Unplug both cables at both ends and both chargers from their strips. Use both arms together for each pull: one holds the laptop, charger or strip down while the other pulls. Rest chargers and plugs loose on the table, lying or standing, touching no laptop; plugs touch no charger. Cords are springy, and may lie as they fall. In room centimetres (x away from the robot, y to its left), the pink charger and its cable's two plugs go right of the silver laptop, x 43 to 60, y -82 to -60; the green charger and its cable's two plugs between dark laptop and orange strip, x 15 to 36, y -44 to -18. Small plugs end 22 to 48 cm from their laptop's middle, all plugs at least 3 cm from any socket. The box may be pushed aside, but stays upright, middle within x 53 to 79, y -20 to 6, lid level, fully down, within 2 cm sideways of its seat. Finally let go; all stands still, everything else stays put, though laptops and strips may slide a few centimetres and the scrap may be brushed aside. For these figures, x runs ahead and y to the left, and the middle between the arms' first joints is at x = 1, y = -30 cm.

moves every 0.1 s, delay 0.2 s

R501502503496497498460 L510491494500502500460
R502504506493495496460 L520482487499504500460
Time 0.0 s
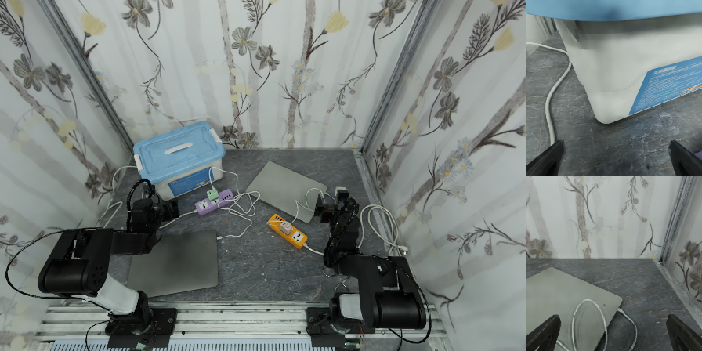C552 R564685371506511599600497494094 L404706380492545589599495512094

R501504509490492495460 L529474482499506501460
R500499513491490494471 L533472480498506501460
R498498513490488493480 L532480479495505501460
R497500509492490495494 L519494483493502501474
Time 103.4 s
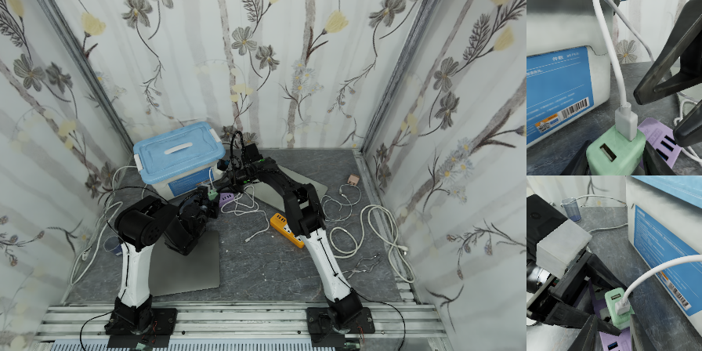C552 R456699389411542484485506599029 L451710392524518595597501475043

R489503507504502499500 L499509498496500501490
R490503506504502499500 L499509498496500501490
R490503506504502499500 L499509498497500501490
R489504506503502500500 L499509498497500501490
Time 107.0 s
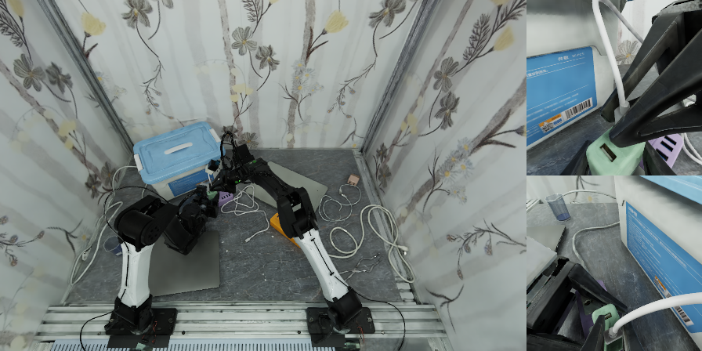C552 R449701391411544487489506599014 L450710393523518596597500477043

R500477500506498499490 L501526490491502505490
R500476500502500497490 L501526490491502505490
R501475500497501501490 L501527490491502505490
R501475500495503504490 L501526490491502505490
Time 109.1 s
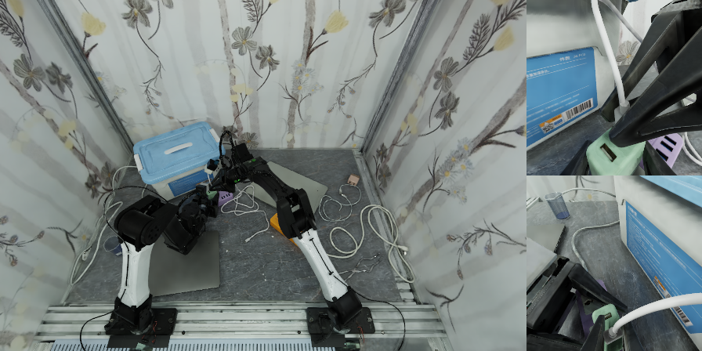C552 R448701391413547487489506599014 L450710393523517596597499477043

R500471499503498505490 L501527489490502506490
R499472498503498506490 L500527490490501506490
R498473498503498506490 L500527490490501506490
R498474498503498506490 L499527490490501506490
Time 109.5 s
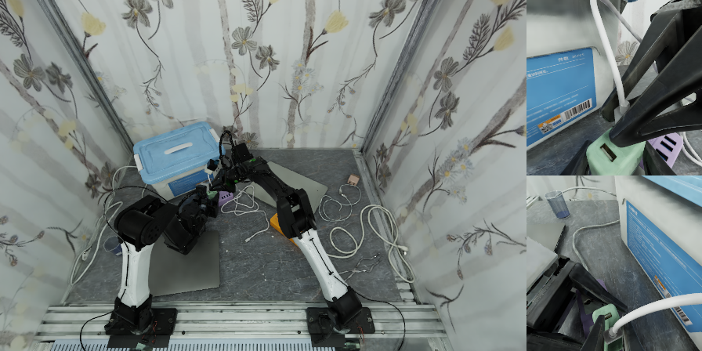C552 R449701391413548487489506599014 L451710393524517596597498476043

R498474498503498506490 L499527490490501506490
R498475499499500505490 L499527490490501506490
R498476499495502504490 L500528490490501507490
R498478498498500507490 L499530489489501507490
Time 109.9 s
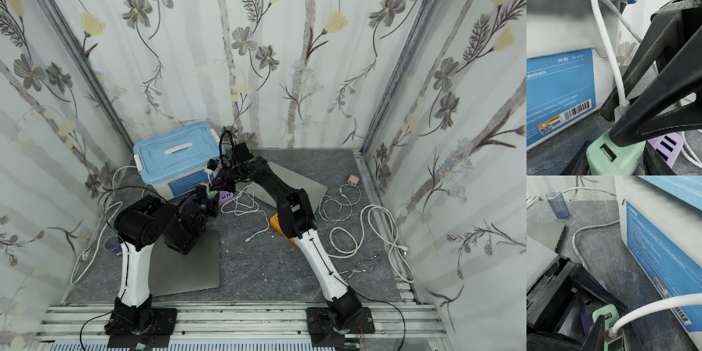C552 R449700391413548488489506599014 L451709393524516596597498476043

R497479498504497511490 L499532489489501508490
R497479498509494509490 L498532489489500508490
R495479499513492506490 L498532489489500508490
R495479499508494501490 L496532489489499508490
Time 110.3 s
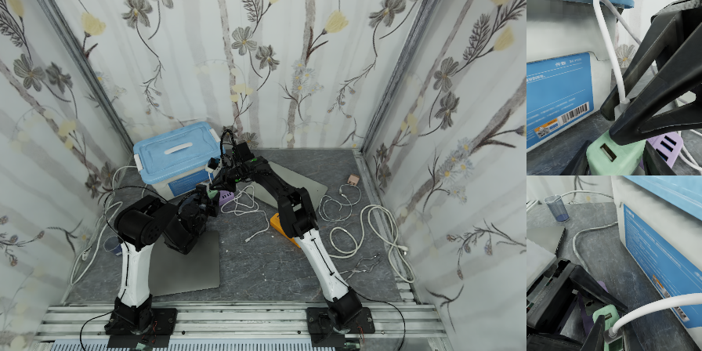C552 R450699391412547489490506599014 L452709393526515595597497474043

R495482499502498498490 L495535489488499508490
R495494499494500501490 L495543487484499509490
R501538499482505495490 L496527490490499505490
R503578501476507488490 L495527490490499505490
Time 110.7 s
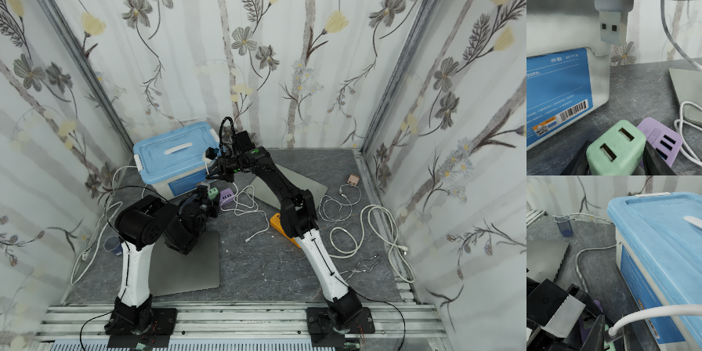C552 R447673392407536491485487598014 L452710393526517595597500474043

R503589506478508485490 L495527491490499505490
R502579509485507486490 L496527490490499505490
R502567509493505490490 L496526490490499504490
R501567509498503494490 L496527490490499504490
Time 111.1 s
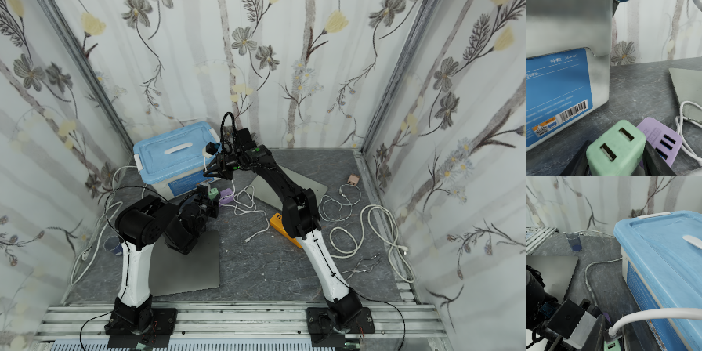C552 R448676390407534486485500599014 L452710393526517595596501474043

R502568509502501490490 L495527490490499504490
R502563510506501487490 L496526490490499504490
R502560511500504483490 L496527490490499504490
R502574511493506481490 L496527490490499504490
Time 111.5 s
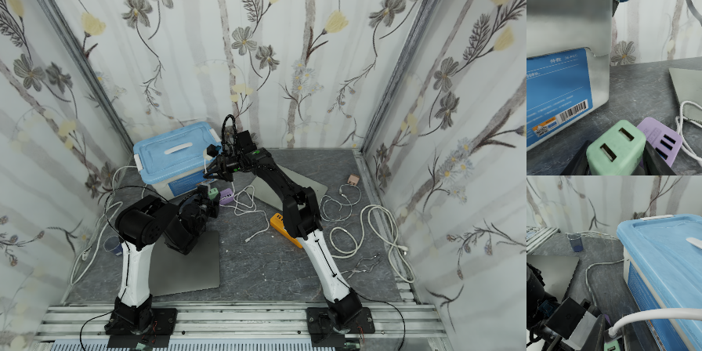C552 R447674389406531485482491598014 L452710393526517595596501474043

R503594512487507478490 L496527490490499504490
R504609513484508477490 L496526490490499504490
R503613514483508477490 L496527490490499504490
R503608513484509478490 L496527490490499504490
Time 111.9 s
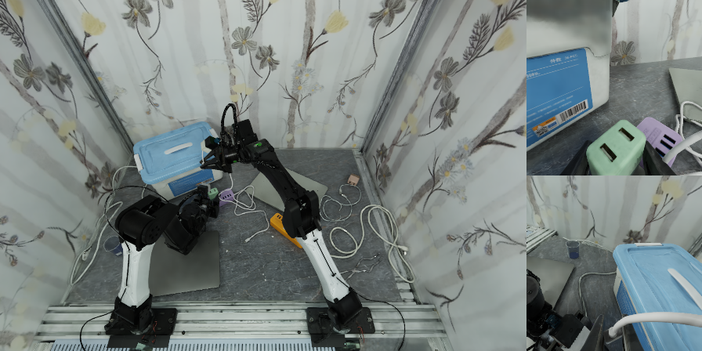C552 R447665389405530486480482596014 L452710393526517595596501474043

R503602514486509479490 L496526490490499504490
R503595514487508481490 L496527490490499504490
R502577512491507485490 L496527490490499504490
R502557510490507485490 L496527490490499504490
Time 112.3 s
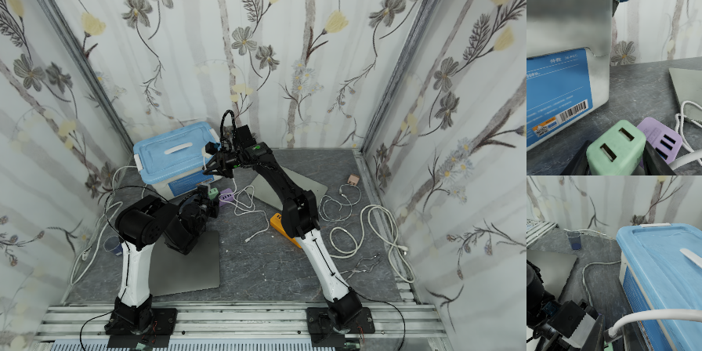C552 R448677390408537486482492598014 L452710393526517595596501474043

R501536508493506492490 L496527490490499504490
R500518505496504498490 L495526490490499504490
R501509501496503500490 L495527490490499504490
R500497502500502502490 L496527490490499504490
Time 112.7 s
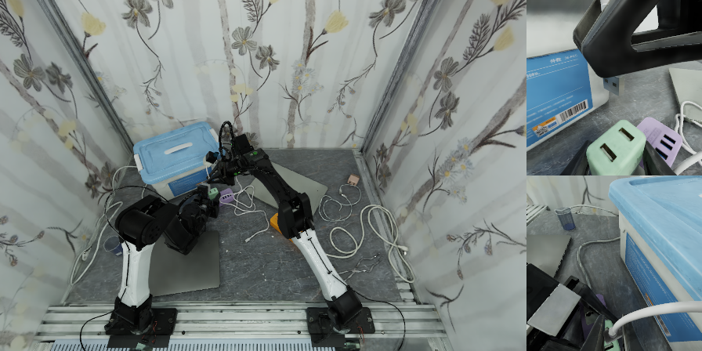C552 R448693392412545486485503599014 L452710393526517595596501474043

R497476507506502505490 L496527490490499504490
R498475506506502504490 L496526490490499504490
R499477505505502503490 L496526490490499504490
R499481505504501503490 L496526490490499504490
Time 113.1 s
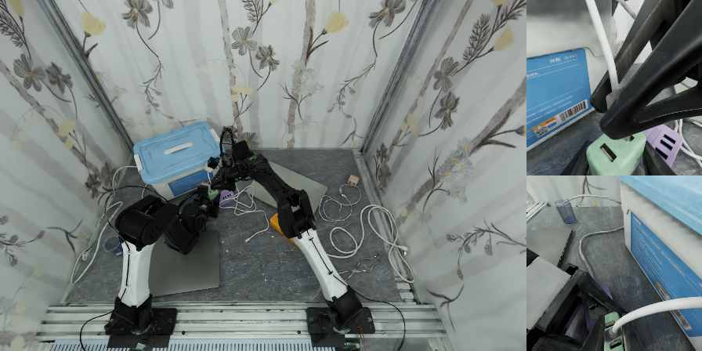C552 R449697391412545485486507599014 L452710393526517595596501474043

R499489504 L496526490490499504490
R499497502 L496526490490498504490
L496526490490499504490
R500504500 L495526491490498504490
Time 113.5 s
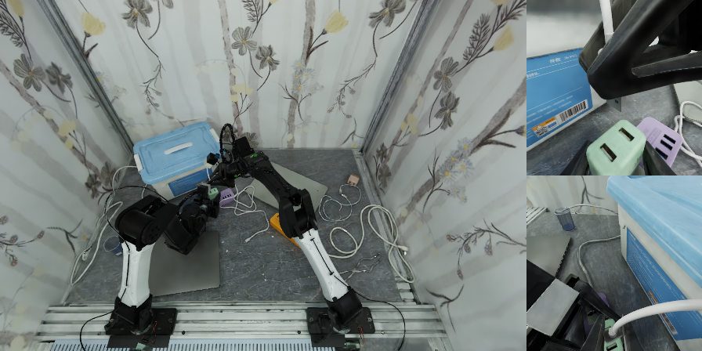C552 R448691392411543487487502599014 L452710393526517595596501474043

R500505500 L495526491490498504490
R500505500 L495527490490498504490
R500505500 L495526491490498504490
R500506500 L495526491490498504490
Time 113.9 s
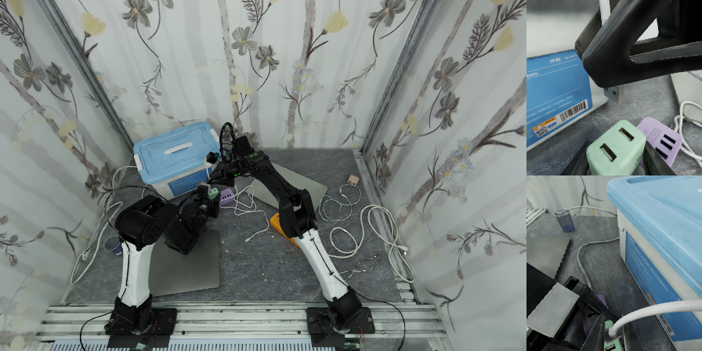C552 R448690392410543488487501599014 L452710393526517595596501474043

R501508499 L495526491490498504490
R501509499 L495527491490498504490
R501509499 L495526491490498504490
R500509499 L495526491490498504490
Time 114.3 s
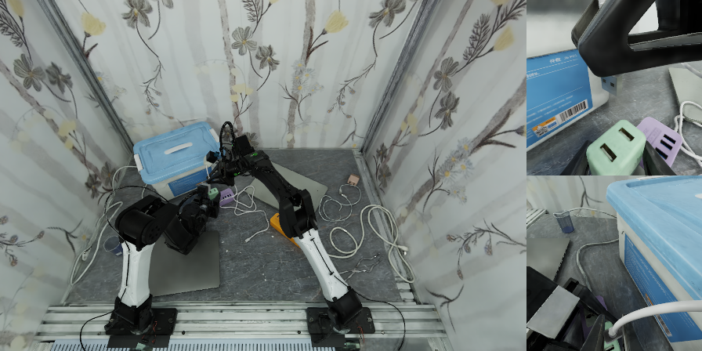C552 R448690392410542488487501599014 L452710393526517595596501474043

R500508499 L495526491490498504490
R500508499 L495526491490498504490
R501507500 L495526491490498504490
R500506500 L495526491490498504490
R500505500 L495526491490498504490
R500503500 L495526491490498504490
L495526491490498504490
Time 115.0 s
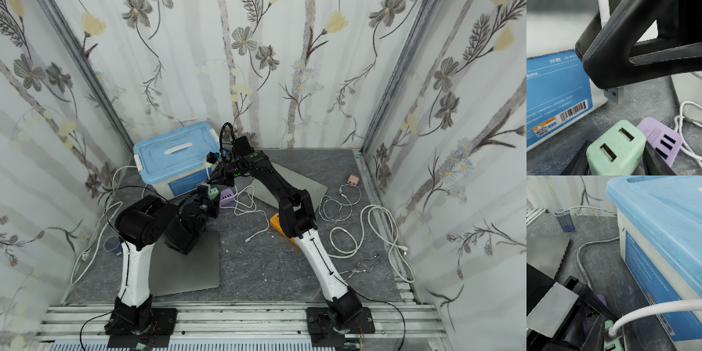C552 R448691392411543487487502599014 L452710393526517595596501474043

L495526491490498504490
L495526491490498504490
R500498500 L495527491490498504490
R515497503502500496490 L496522492491499503490
R530496506505499491490 L496517494493499503490
R527496506505499492490 L497517494493499503490
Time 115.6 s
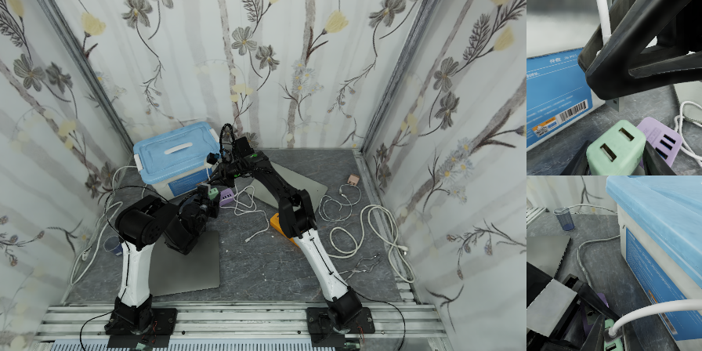C552 R449692391411544487487503599014 L452710393526517595596501474043

R536498505505499490490 L498514494494499502490
R543505499503499487490 L499511495495500502490
R547506497505498485490 L499509496496500502490
R536500498505498489490 L499508496496500502490
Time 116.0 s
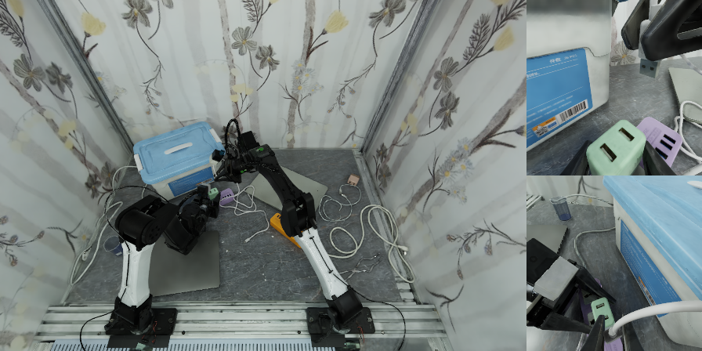C552 R458691394415552489487499599014 L452710393526517595596501474043

R535494490506495487490 L501504497497500501490
R536489482507492485490 L501501498499500501490
R533485480507492487490 L501499499
R530481475508490485490
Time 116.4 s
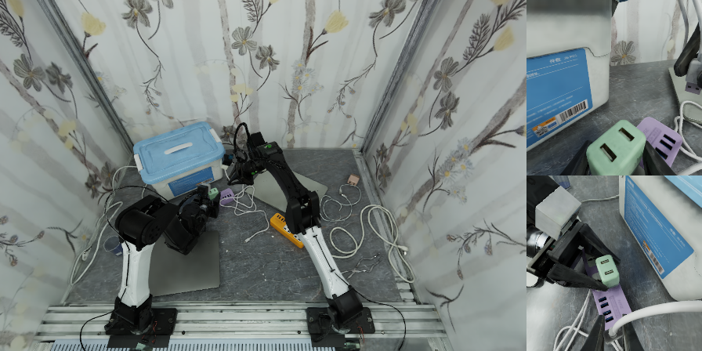C552 R470698394424564488485501599014 L452710393526517595596501474043

R528479472508490482490
R527482464509490481490
R526489457508491481490
R521491455509492483490
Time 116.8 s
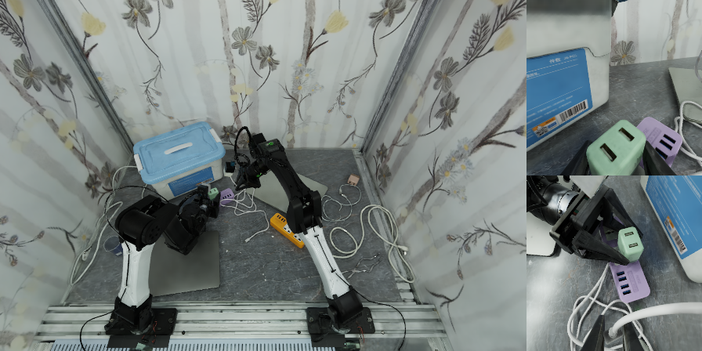C552 R478699387437576484476500597014 L452710393526517595596501474043

R512487466515492488490
R510492470516492488490
R513497468514493487490
R509494480512495491490
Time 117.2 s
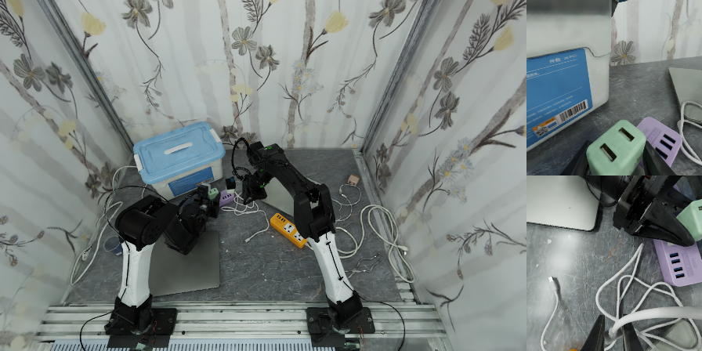C552 R485701370454587481469504595014 L452710393526517595596501474043

R510493479511495491490
R512494476511495490490
R517497465510495487490
R511493474509496491490
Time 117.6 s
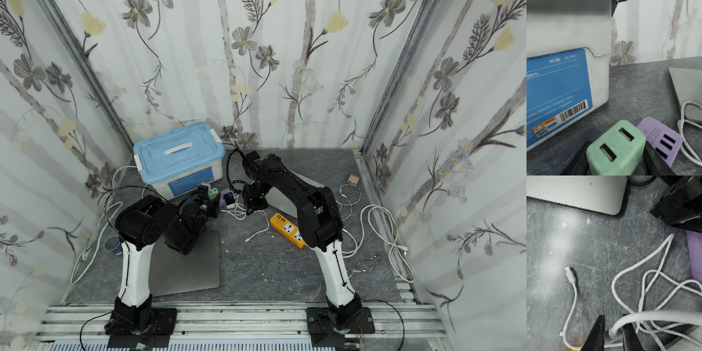C552 R488704362467593485464502593014 L452710393526517595596501474043

R510492475509496491490
R513495474509497490490
R518500465509497487490
R513496473507497490490
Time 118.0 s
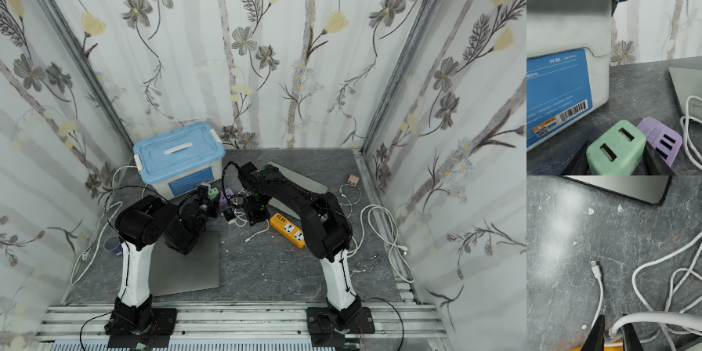C552 R492706352479597488459502591014 L452710393526517595596501474043

R512496476509497489490
R514498476510497486490
R517502473508497487490
R513502476507498490490
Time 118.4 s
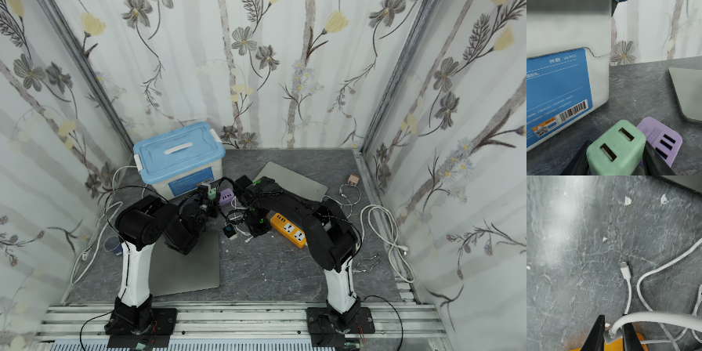C552 R495709342492599493454503589014 L452710393526517595596501474043

R512504484506500495490
R510506487505502498490
R506502492504501500490
R503502493504501502490
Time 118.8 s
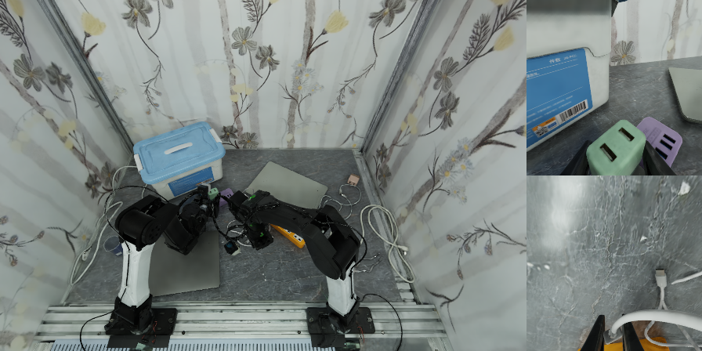C552 R499713334502600495452505588014 L452710393526517595596501474043

R501502495504501503490
R502503493503500502490
R500499495503500502490
R499498497503500502490
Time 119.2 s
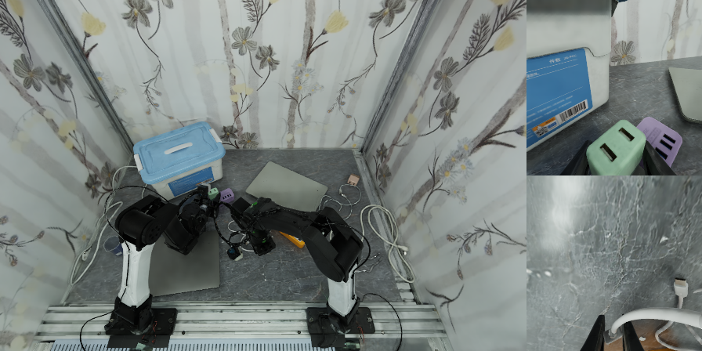C552 R500717332503600496453505588014 L452710393526517595596501474043

R500498497503500502490
R502500495
R502500495
R501500495
